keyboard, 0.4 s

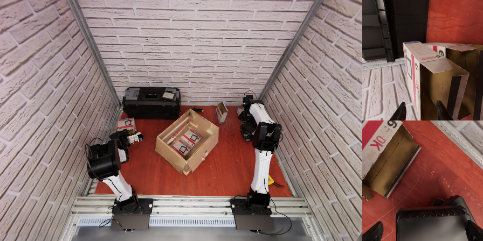R 499 818 638, 40 91 13, 62 -16 -77, 93. L -352 808 542, -16 37 92, 6 93 -36, 35. Camera 893, 1 78 63, 100 -2 0

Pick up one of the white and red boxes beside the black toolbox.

R> d2 L> x1
